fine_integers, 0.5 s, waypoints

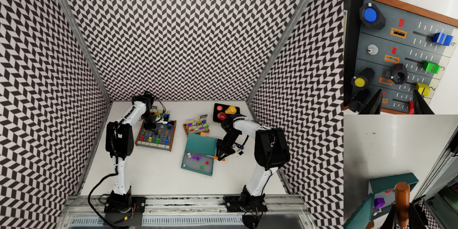R 217 -199 84, -47 36 -81, -88 -11 46, 15. L 407 183 104, 2 -21 -98, -100 -8 -1, 42. Camera -123 71 879, 64 0 -77, -1 -100 0
21720,-19917,8374,20832,-20454,-9488,1521,40691,18279,10409,21984,-20355,2370,4157

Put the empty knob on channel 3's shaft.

21714,-19894,8377,20821,-20453,-9497,0,40495,17402,6285,21903,-20387,2331,4166
